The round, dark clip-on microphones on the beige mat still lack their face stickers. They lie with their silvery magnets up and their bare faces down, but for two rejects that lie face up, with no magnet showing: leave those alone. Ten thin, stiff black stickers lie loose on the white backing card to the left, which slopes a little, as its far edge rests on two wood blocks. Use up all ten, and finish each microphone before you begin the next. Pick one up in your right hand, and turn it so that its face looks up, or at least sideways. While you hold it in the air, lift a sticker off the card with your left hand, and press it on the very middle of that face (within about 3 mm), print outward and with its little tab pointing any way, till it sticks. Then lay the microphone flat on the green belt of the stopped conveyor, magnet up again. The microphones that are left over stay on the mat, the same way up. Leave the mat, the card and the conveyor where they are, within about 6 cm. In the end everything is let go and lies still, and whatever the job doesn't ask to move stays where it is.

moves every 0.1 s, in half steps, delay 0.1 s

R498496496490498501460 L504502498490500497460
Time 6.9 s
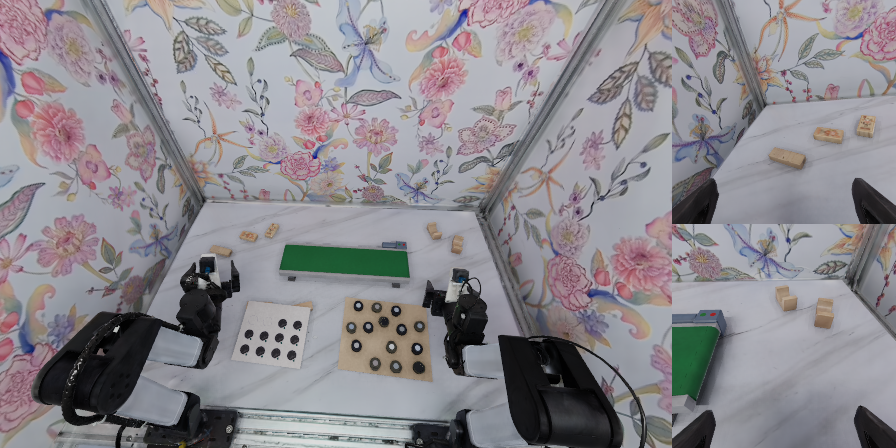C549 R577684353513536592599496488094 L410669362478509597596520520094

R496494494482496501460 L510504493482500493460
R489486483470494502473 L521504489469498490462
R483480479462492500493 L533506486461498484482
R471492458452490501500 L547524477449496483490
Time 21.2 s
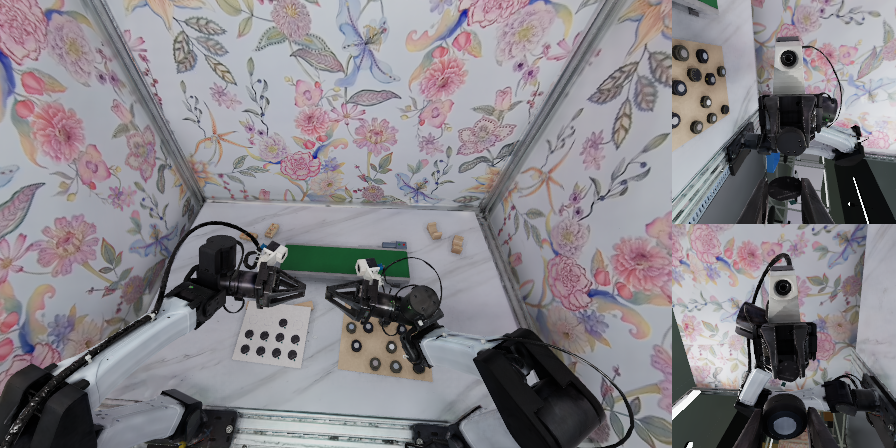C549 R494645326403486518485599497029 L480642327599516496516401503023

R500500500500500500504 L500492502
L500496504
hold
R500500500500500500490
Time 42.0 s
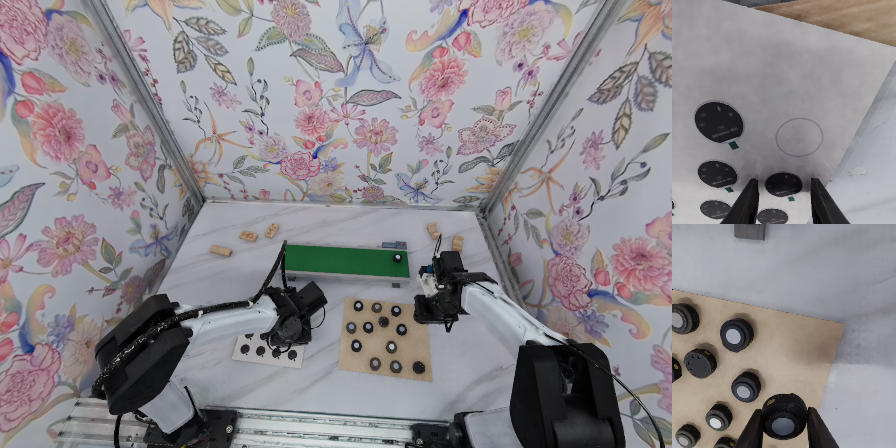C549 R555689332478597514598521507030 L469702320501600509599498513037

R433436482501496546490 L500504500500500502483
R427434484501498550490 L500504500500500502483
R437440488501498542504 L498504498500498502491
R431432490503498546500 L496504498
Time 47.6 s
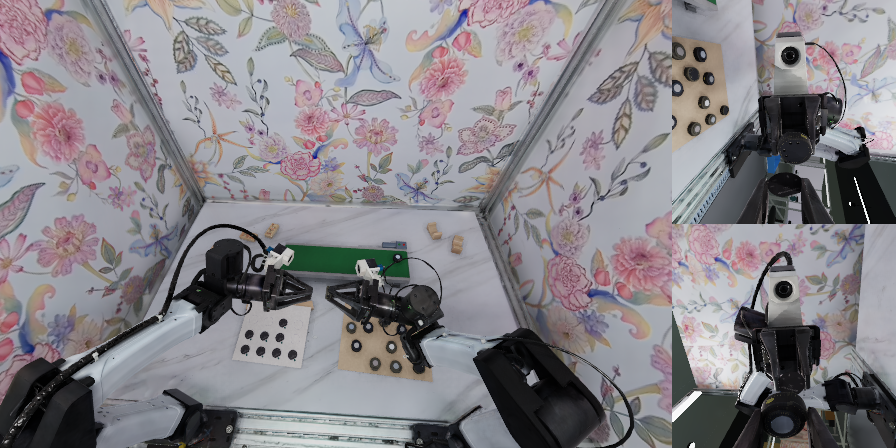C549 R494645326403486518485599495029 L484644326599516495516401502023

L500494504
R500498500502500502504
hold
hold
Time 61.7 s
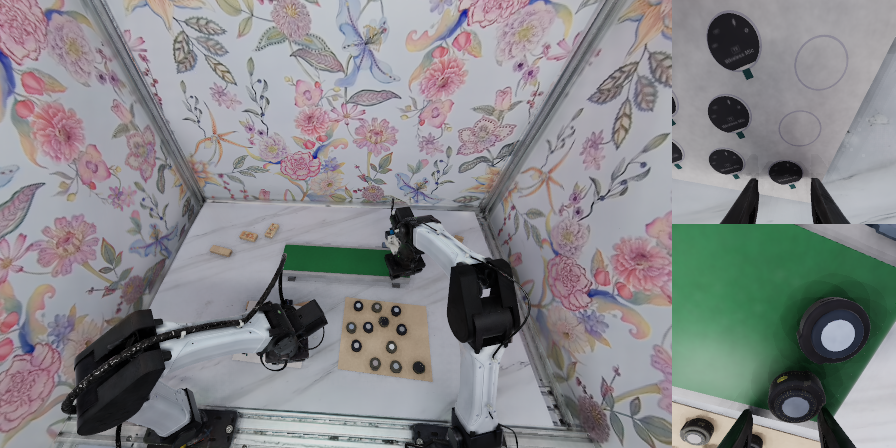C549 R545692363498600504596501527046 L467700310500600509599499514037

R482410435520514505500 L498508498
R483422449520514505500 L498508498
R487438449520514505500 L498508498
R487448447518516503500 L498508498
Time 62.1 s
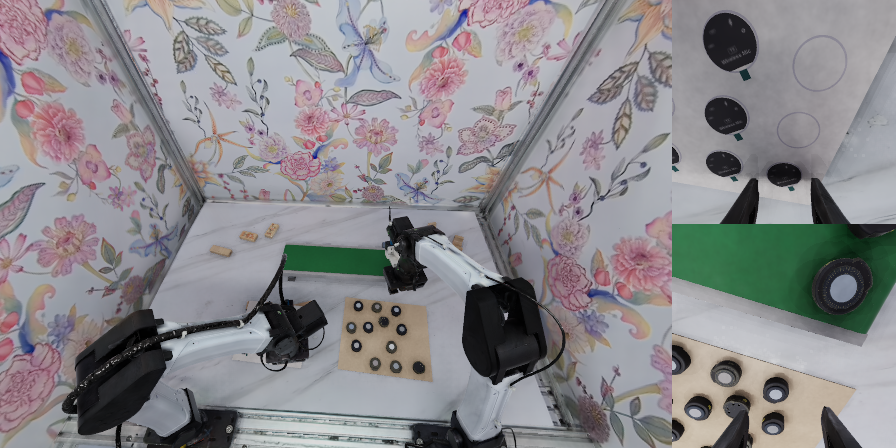C549 R542685348498600503597502523049 L467701310500600509599499514037

R487454449520514503500 L498506500
R483456453522516505500 L500504500
R483464453524516505500
R483470457522516505500 L500502500
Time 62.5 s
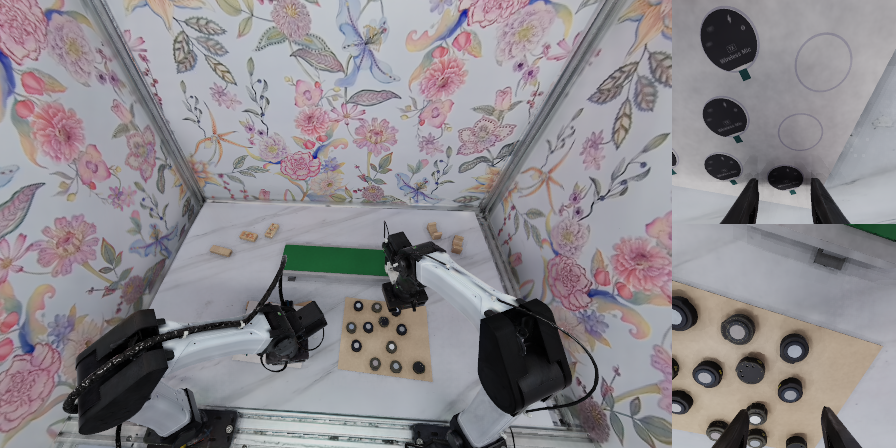C549 R540686333499600502598500519049 L467701310500600509599499514037

R482482461522516505500 L498504500
R482492465524516507500 L498504500
R484496469524516507500 L498504500
R483504477524518507500
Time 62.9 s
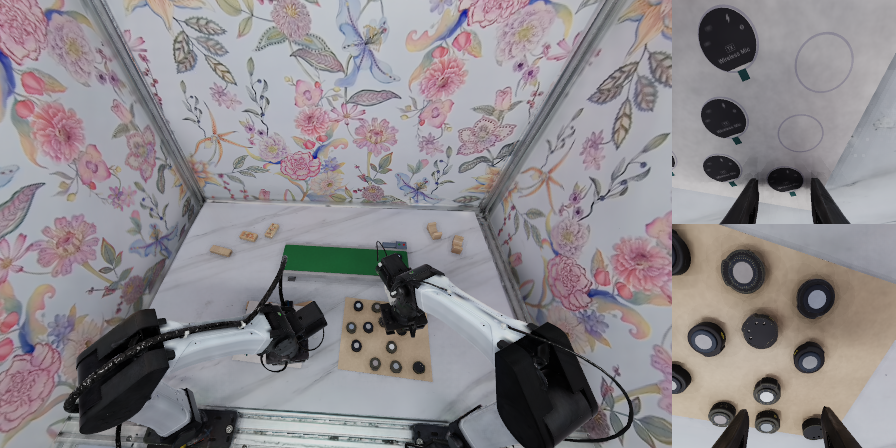C549 R538690320502600501599498516049 L467702310500600509599499514037

R482508493527518508500 L498504500
R482502507525518509500
R485502519525518511500
R482498529527516510500
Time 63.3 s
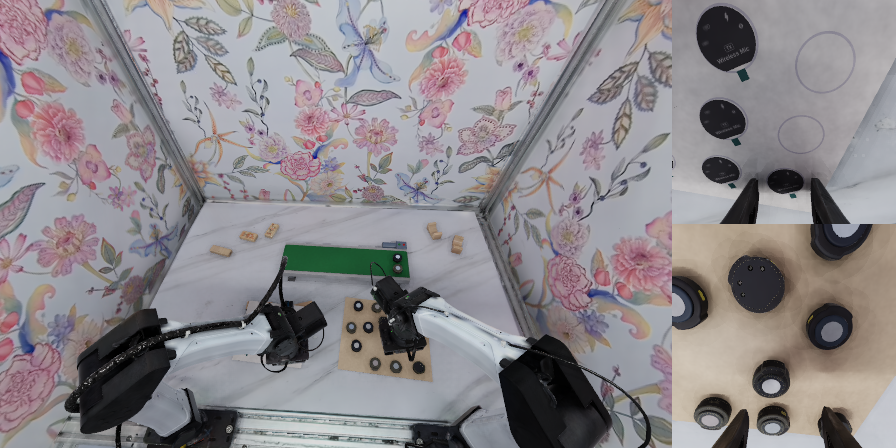C549 R537695313503600501599497512049 L467702310500600509599499514037

R484494529525514511500 L500502500
R484492531525512509500
R484490535523512511500 L500504500
R486490533523510509500
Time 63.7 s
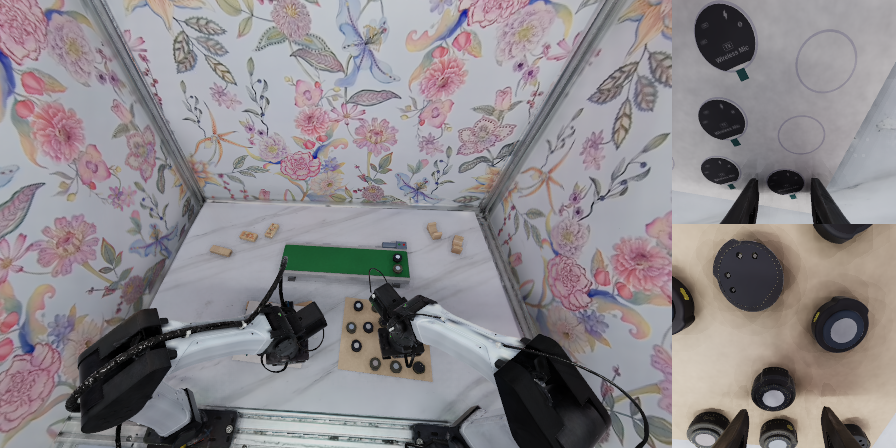C549 R537699312503600504600497507049 L467703309500600509599499514037

R488492533521508509500
R486492533520506507500 L500502500
R486488533518506507500
R488488533518506507500 L500504500
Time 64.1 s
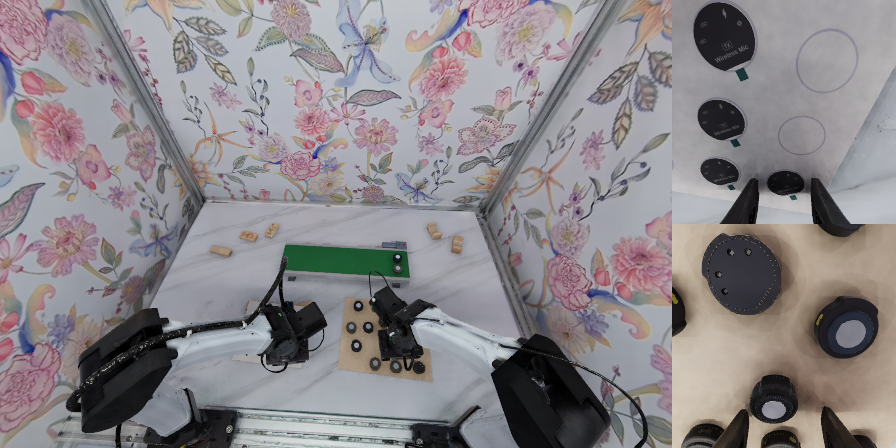C549 R537701312502600505600498506049 L467703309500600509599499514037

R490490533516504507500 L500504500
R490490531516504507500 L500504500
R490490533516504505500 L500504500
R490490533516504505500 L500504500
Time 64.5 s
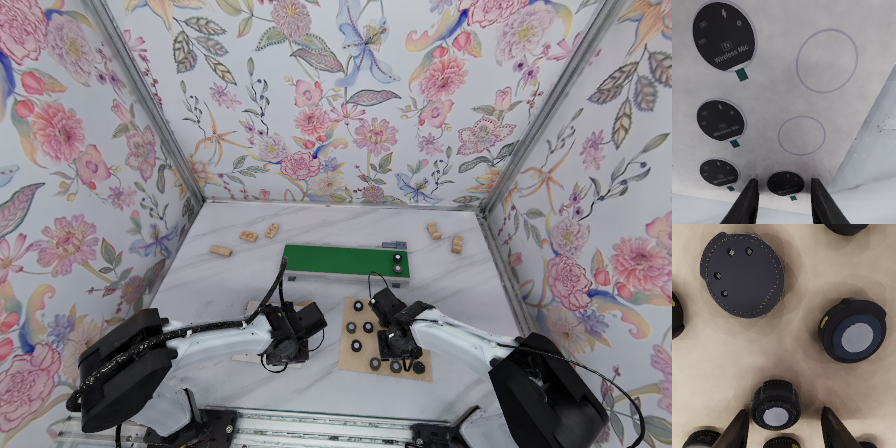C549 R536702312502600505600498505049 L467703309500600509599499514037

R490490531516504505500
R490490533516504507500
R490490533516504507500 L500504500
R490490531516504505500
R490490533516504505500
R490490533516504507500
R490490531516504505500
R490490531516504505500
R490490533516504505500
R490490533516504507500
R490490533516504507500
R490490531516504505500
R488490531516504505500
R488490531516504505500
R488490531516504507500
R488490531516504507500
R488490531516504507500
R488490531516504507500
R488490531516504507500
R488490531516504507500
R488490531516504507500
R488490531516504507500
R488490531516504507500
R488490531516504507500
R488490531516504507500
R488490531516504507500
R488490531516504507500
R488490531516504507500
R488490529516504507500
R488490531516504507500
R488490529516504507500
R488490529516504507500
R488490531516504507500
R488490531516504507500
R488490529516504507500
R488490531516504507500
R488490531516504507500
R488490529516504507500
R488490531516504507500
R488490531516504507500
R488490529516504507500
R488490529516504507500
R488490531516504507500
R488490529516504507500
R488490531516504507500
R488490531516504507500
R488490531516504507500
R488490531516504507500
R488490529516504507500
R488490529516504507500
R488490529516504507500
R488490529516504507500
R488490531516504507500
R488490531516504507500
R488490529516504507500
R488490531516504507500
R488490529516504507500
R490484529516504507500
R492476529516504507500
R492472529516504507500
R490470529516504507500
R490472529516504507500
R492472529516504507500
R492474529516504507500
R490476529516504507500
R492480529516504507500
R492482529516504507500
R490484529516504507500
R492486529516504507500
R492488529516504507500
R490490529516504507500
R490490529516504507500
R492490529516504507500
R492490529516504507500
R490490529516504507500
R492490529514504505500
R492490529514504505500
R492490529514504505500
R490490529514504505500
R490490529516504505500
R492490529516504505500
R492490529514504505500
R492490529514504505500
R490490529516504505500
R492482529518504507500
R492476529521504511500
R492472529523504511500
R490466529525504513500
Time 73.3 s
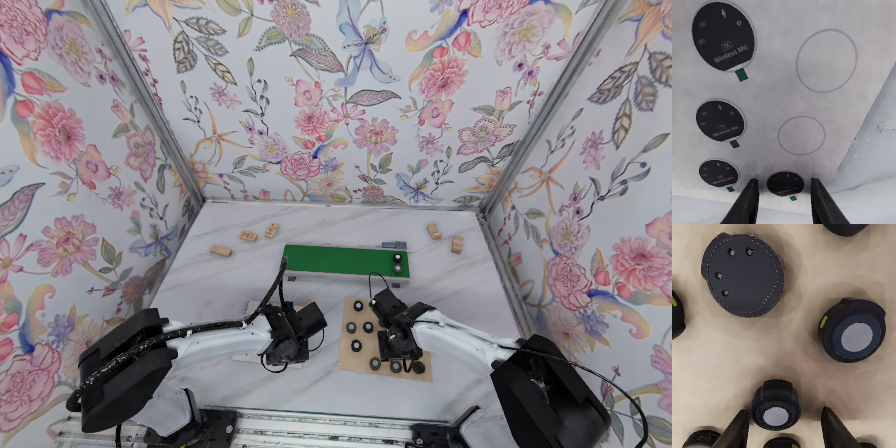C549 R536702312501600507600499505049 L467703309500600509599499514037

R492466529523504511500
R490468529521504509500
R488468533521504509500
R488470533519504509500
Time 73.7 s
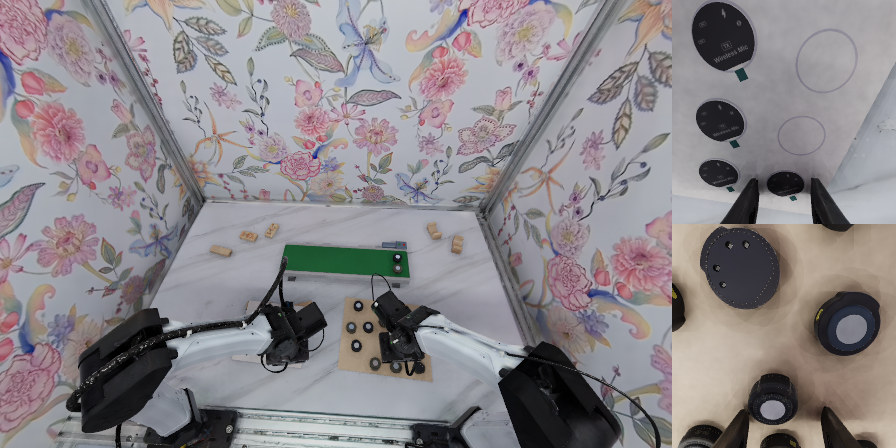C549 R537702311500600509600500505049 L467703309500600509599499514037

R488470533519504509500
R488470533519504509500
R490472531518504507500
R491480525514504505500
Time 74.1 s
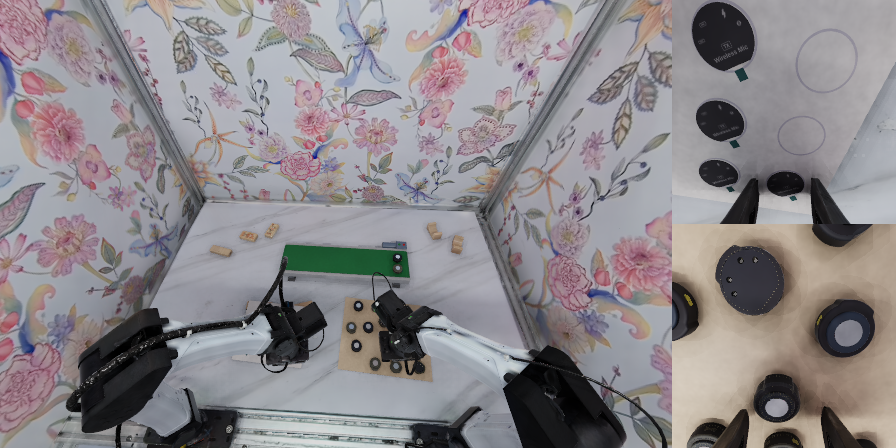C549 R536699313498599514600502505049 L467703309500600509599499514037

R495488518508502504500
R497494510
R496496508
R496496506
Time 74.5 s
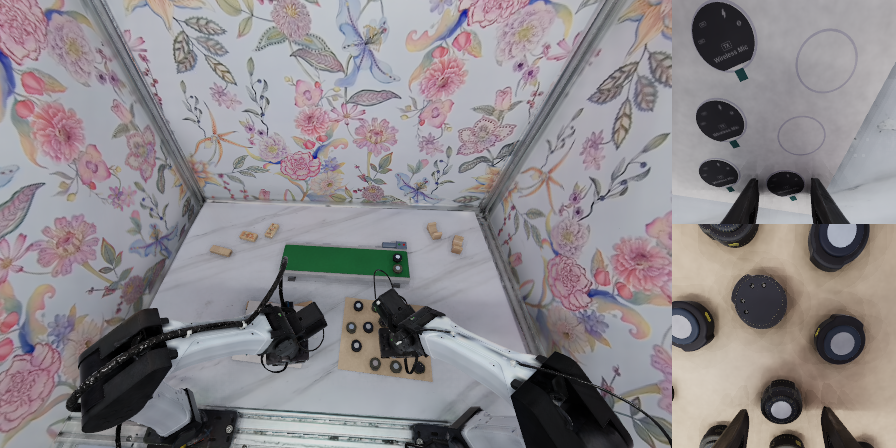C549 R536699315497599517600503504049 L467703309500600509599499514037

R498496504
R498496504
R498498502
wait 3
R498504502498500498500
R498508502494500496500
R498512502492500495500
R502520496490500493500
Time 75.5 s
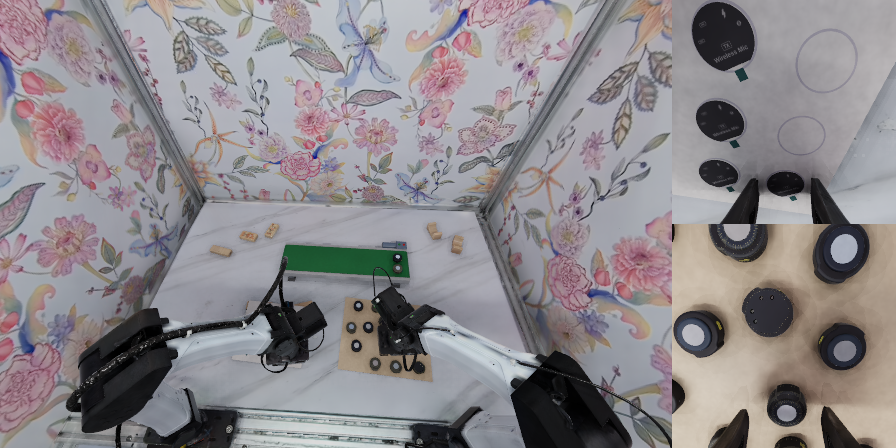C549 R534698316496598518600503504049 L467703309500600509599499514037

R505522490490500493500
R507522490490500495500
R507516490492500495500
R505514492494500496500
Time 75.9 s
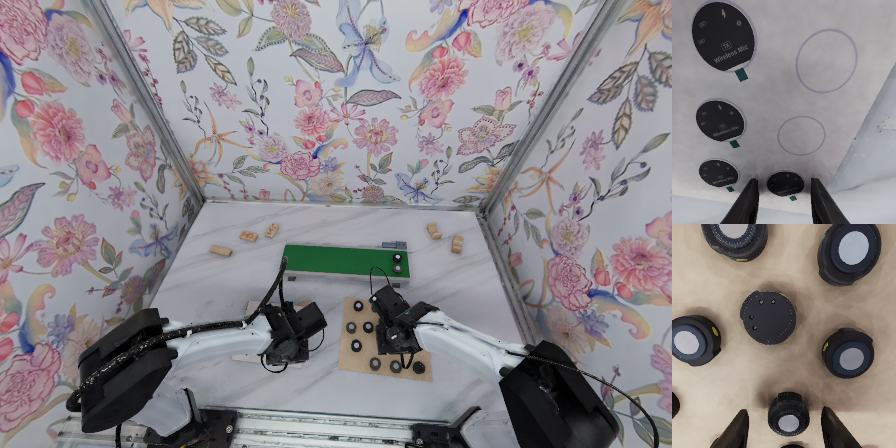C549 R534699317498599515600502504049 L467703309500600509599499514037

R504510492494500496500
R505510492494500496500
R504510492494500496500
R505510492494500496500
R505508492
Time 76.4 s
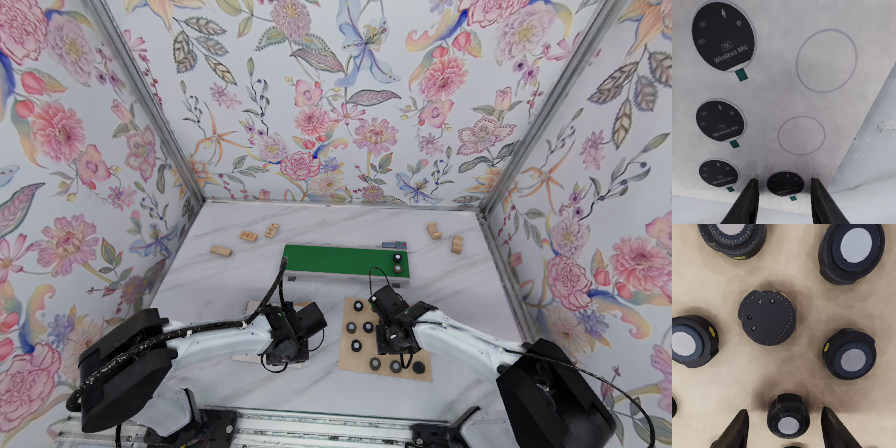C549 R534700316499599514600501504049 L467703309500600509599499514037

R504504494
R504502494
R502502496
R502502496
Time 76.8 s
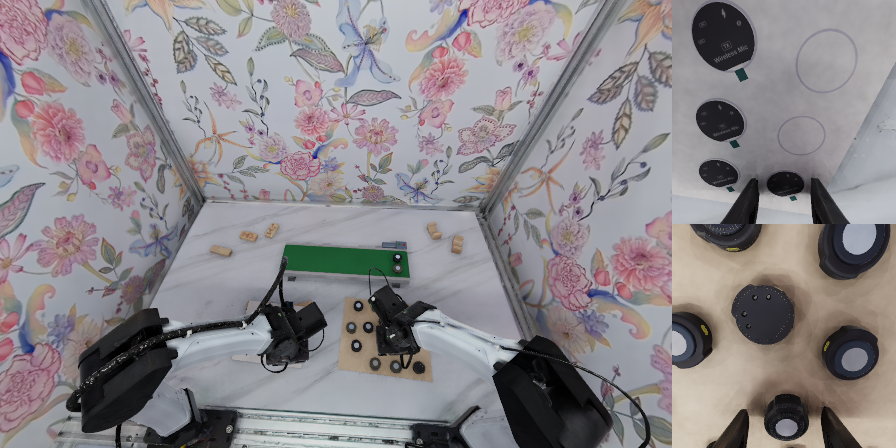C549 R535701316499599513600500504049 L467703309500600509599499514037

hold
hold
hold
R500500500500500500473
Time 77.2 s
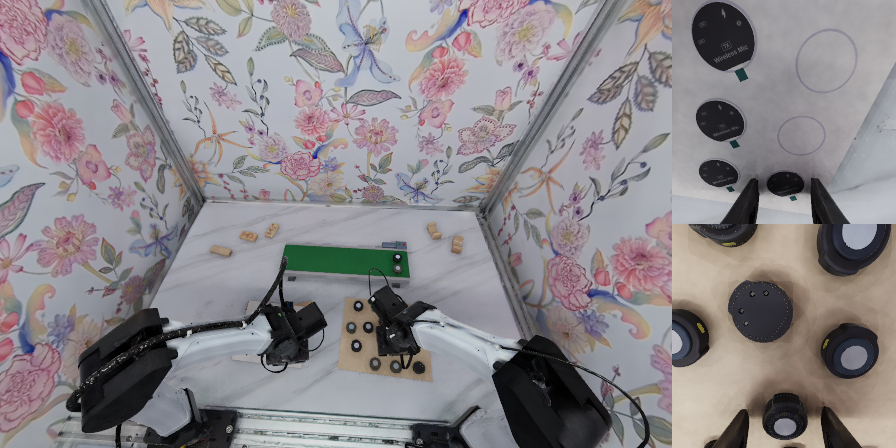C549 R535701316500599512600500504049 L467703309500600509599499514037

R500500500500500500473
R500500500500500500486
R500500500500500500495
R500500500500500500495
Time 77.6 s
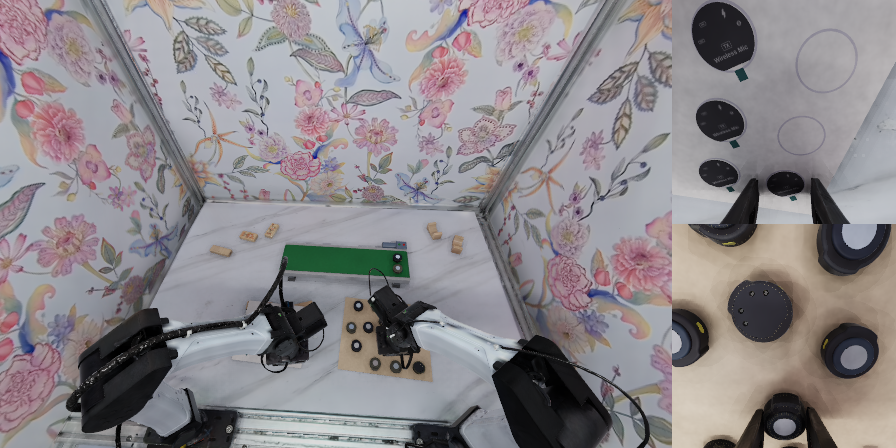C549 R535701316500599512600500504028 L467703309500600509599499514037

R500500500500500500495
R500490500500500500505
R500480500
R498466500501502512500
R496456502501502522500
R488444501502500538500
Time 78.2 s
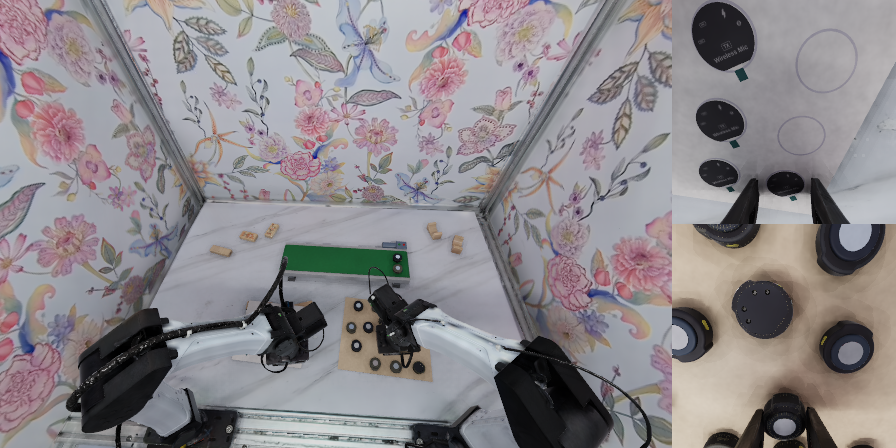C549 R535698316497599512600503503028 L467703309500600509599499514037

R480436501503500548500
R466428500503496554500
R454422499504494558500
R444418501504492560500 L500504500500500498483
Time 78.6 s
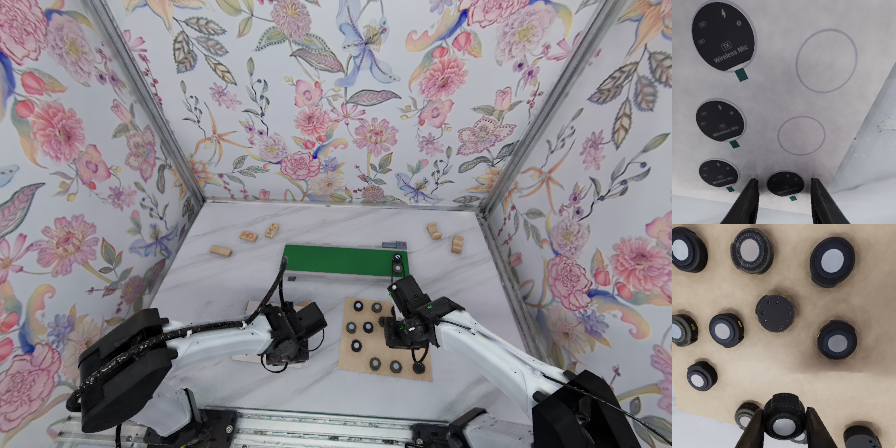C549 R534689317476596514597524499028 L467703309500600509599499514037

R438414504506492562500 L500504500500500498483
R432412506508492562500 L494504498500500502491
R428410508510492564500 L490504499
R425408513510494566500 L492504498
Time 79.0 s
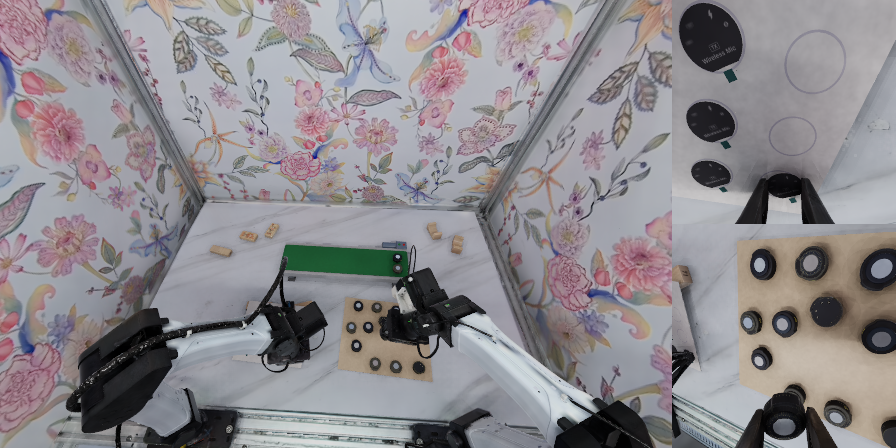C549 R527679317452587515588548500028 L469703310502600509599496513024

R423404521512494567500 L492504498
R421400525514496569500 L492504498498500504506
R419398525516496569500 L490504499
R419396525516494571500 L492496496
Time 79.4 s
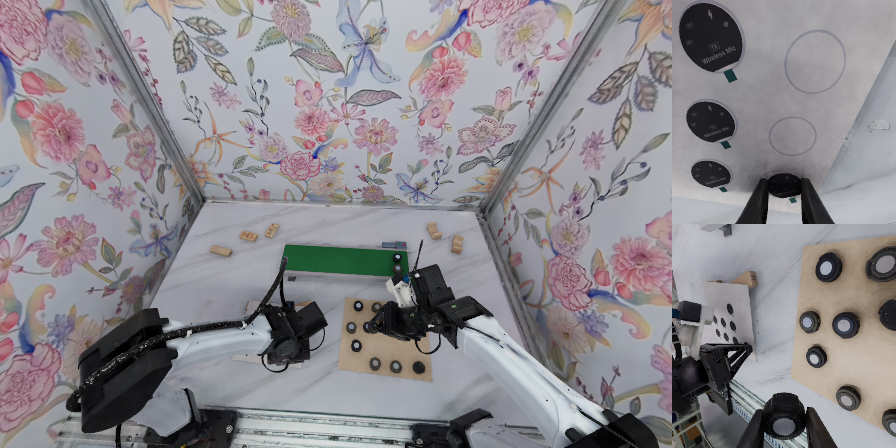C549 R518670320431570517571570499028 L469703310502600509599496513024

R419398521514494571500 L492490496
R421406517510494570500 L492480495
R421408513508492570500 L492468495
R425410511508490570500 L494456494500500492500
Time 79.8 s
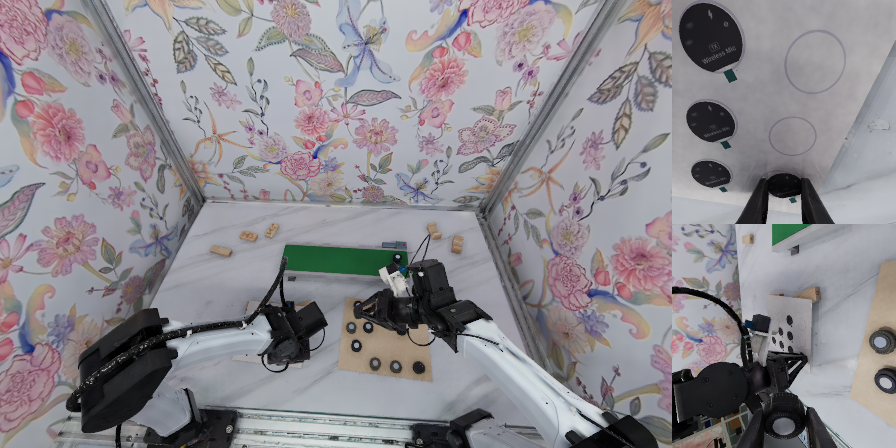C549 R509660324414547520548588499028 L468703310502600509599497513023

R432414510508490570500 L496444496501502482500
R442422508508492570500 L504426500504506464500
R452422503508492570500 L506420502503508456500
R462422498508494568500 L510412505505510450500
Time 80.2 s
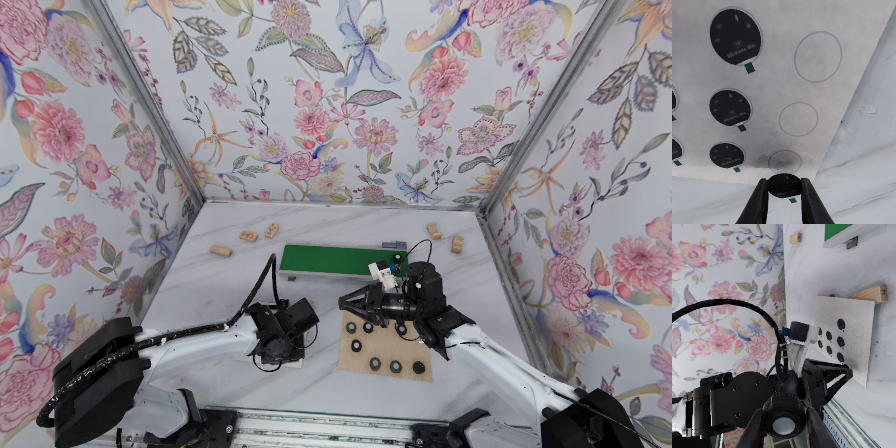C549 R500656327404522520522597494028 L467696309513599509598486513023

R470418496510494568500 L521406511507512445500
R477418491512496561500 L527398514509516443500
R483420487514496557500 L529392518508518441500
R489424483519496543500 L531390520508520441500
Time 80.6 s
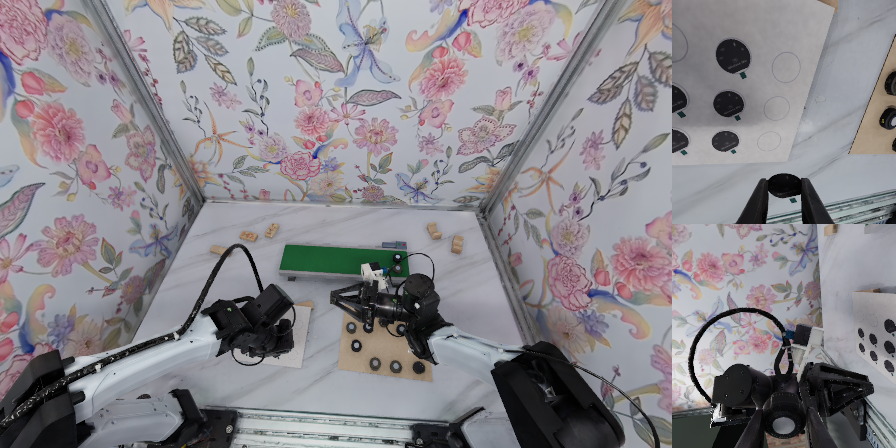C549 R496654329402503520500599488028 L467685311534593511593465511023

R495430482522498531500 L535386522510520439500
R499438482521500521500 L542376526514522437500
R499454486519500515500 L548364531516522433500
R499464486515500511500 L552356537518522431500
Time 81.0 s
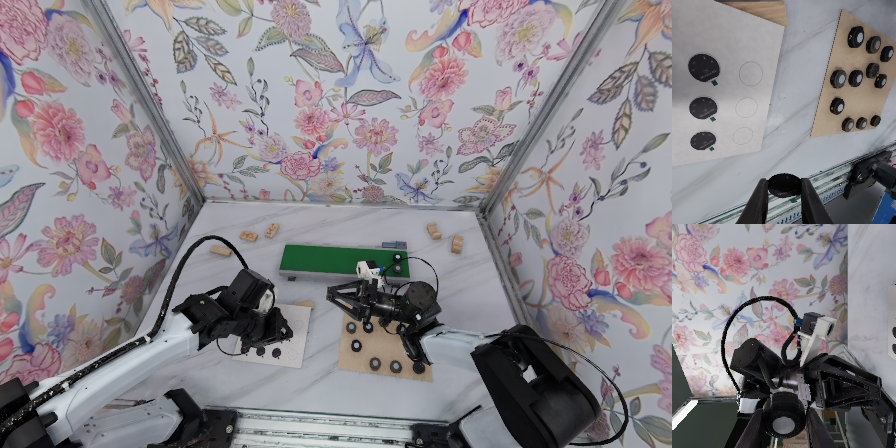C549 R494649328402491519489599490028 L468674315558581508581442509023

R499466488515500509500 L554350539520524431500
R499470488514500507500 L554354537520524433500
R499470488516500507500 L552364533518522437500
R499470490516500507500 L546380527515520445500
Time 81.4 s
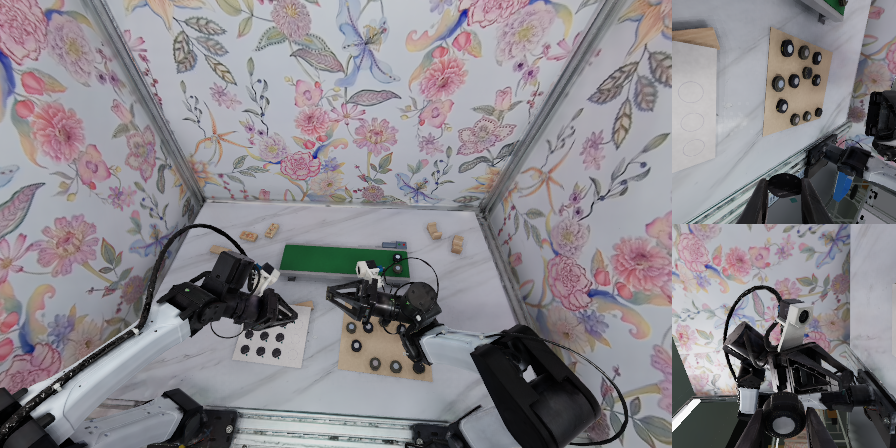C549 R494648328402490519488599490028 L473661321578563506563422504023

R499470490516500507500 L541390522515518447500
R501470490516500507500 L537396520513516451500
R502472492514502507500 L533402518513514453500
R502480494510502505500 L529410516512512459500
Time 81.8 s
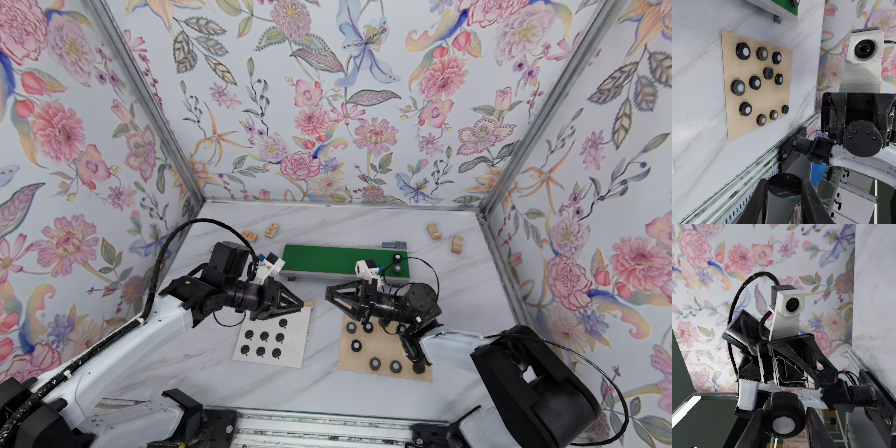C549 R494646327402487518486599494028 L477654324588548502548412502023

R502490496506500504500 L527418512509512457500
L525424509507512457500
R502506500 L522432507505512456500
R500508502 L516442501506510464500
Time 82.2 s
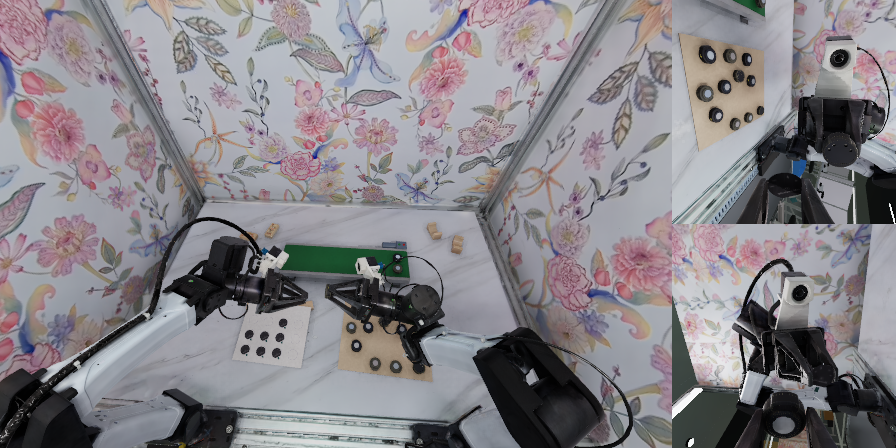C549 R494643327403484518484599498028 L481650326594534500534406503023

R500510502 L516442501506510466500
R500510502 L516440501506510464500
R500510502 L514444501508508469500
R500510502 L512448499511508477500
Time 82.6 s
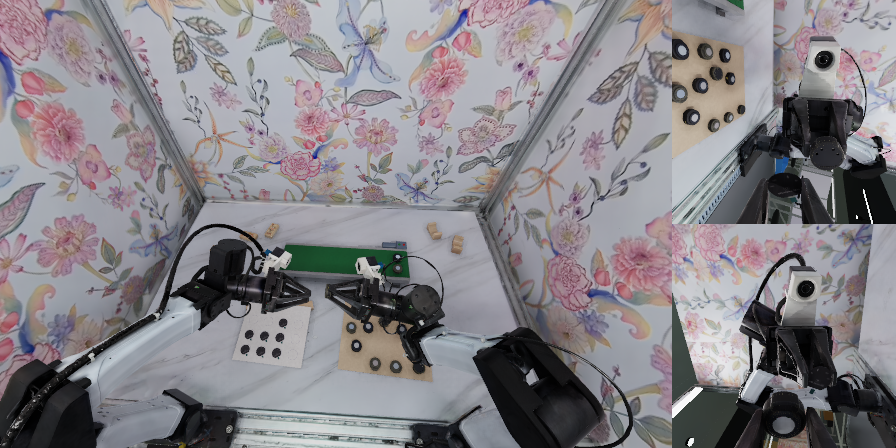C549 R494643327403484518484599498028 L482649326597524498524403507023

R500510502 L508444500515506483500
R500510500 L506448498515506485500
R500510500 L504456496513506489500
R500508498 L504460494513506489500
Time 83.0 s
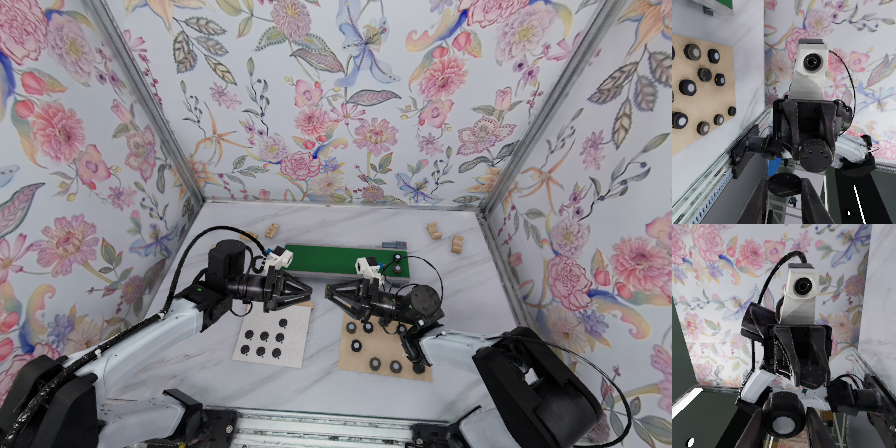C549 R494644327403485518484599498028 L483647327598520498520402507023

R500506500 L504462492511506491500
L502464494511506491500
L502470496510504493500
L500474498510502495500
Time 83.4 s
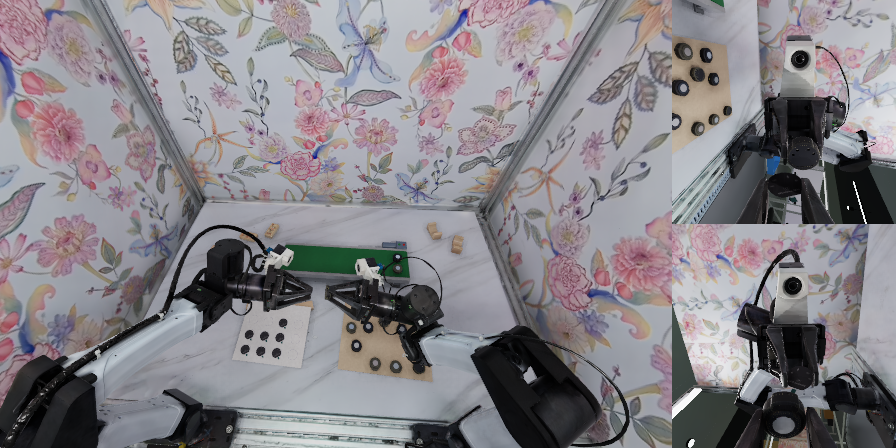C549 R494645327403485517485599497028 L483645326598517496517402505023

L502480500508502498500
L500486502
L500492504
hold
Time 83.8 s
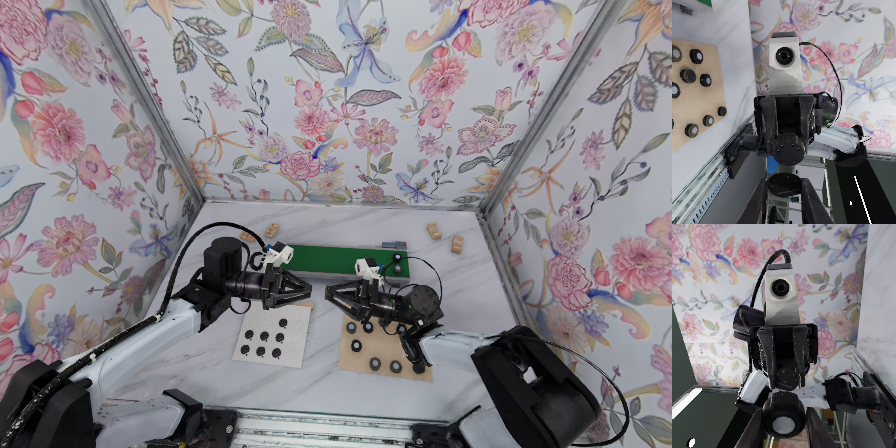C549 R494645326403485517485599497028 L483642326599515496515401501023

hold
hold
hold
hold
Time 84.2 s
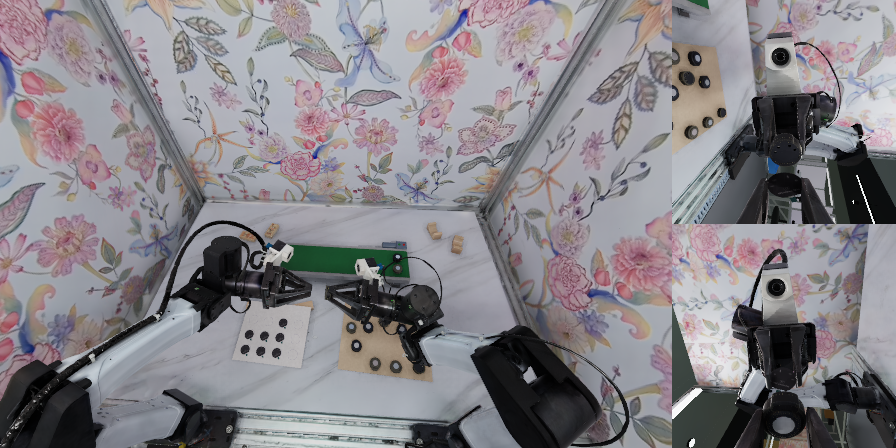C549 R494645326403485517484599496028 L483642326599515495515401500023

hold
hold
hold
hold
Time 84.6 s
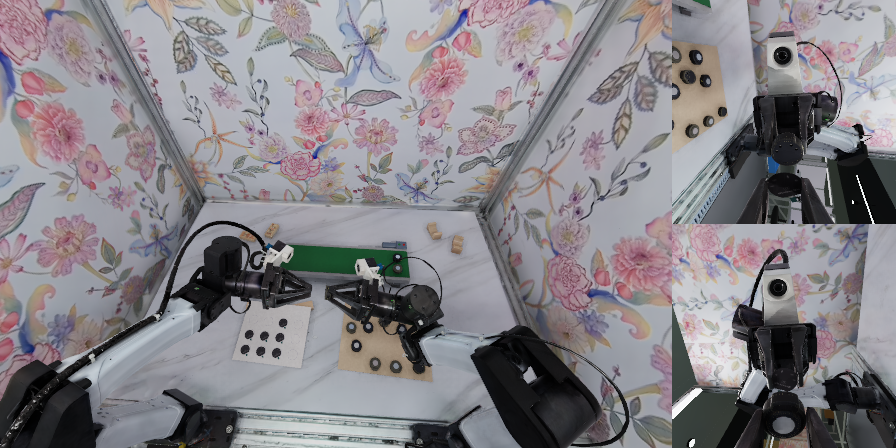C549 R494645326403485517485599496028 L483642326599516495516401501023

L508500500
L514500499
L518502501
L522502503
L523502509
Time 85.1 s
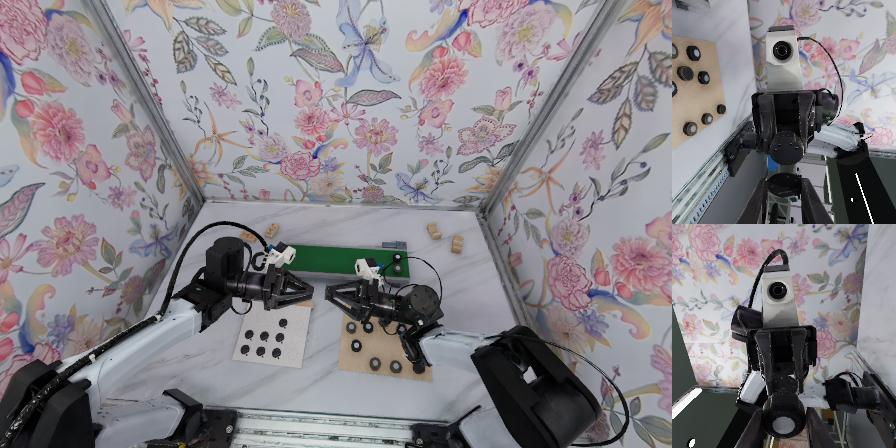C549 R494645326403485517485599496028 L485642325599516494516401501023

L523504511500494500500
L517502513500494500500
L511500513500494498500
L507500514502494498500
